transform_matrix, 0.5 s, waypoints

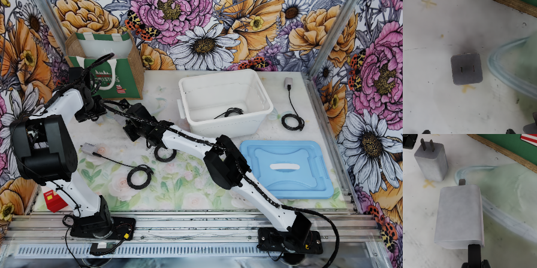R 384 294 64, 53 65 -54, 78 -63 0, 8. L 390 426 109, 39 22 -89, 49 -87 0, 55. Camera -162 -7 844, 55 2 -83, 6 -100 2
right matrix: 0.336 0.777 0.532 0.384 0.420 -0.629 0.654 0.294 0.843 0.004 -0.538 0.064; gripper: 0.008
left matrix: 0.775 0.493 0.394 0.390 0.440 -0.870 0.224 0.426 0.453 0.000 -0.891 0.109; gripper: 0.055

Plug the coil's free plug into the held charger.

right matrix: 0.350 0.731 0.585 0.399 0.384 -0.682 0.622 0.299 0.854 0.007 -0.520 0.033; gripper: 0.000
left matrix: 0.775 0.498 0.388 0.390 0.446 -0.867 0.221 0.426 0.447 0.002 -0.895 0.109; gripper: 0.056
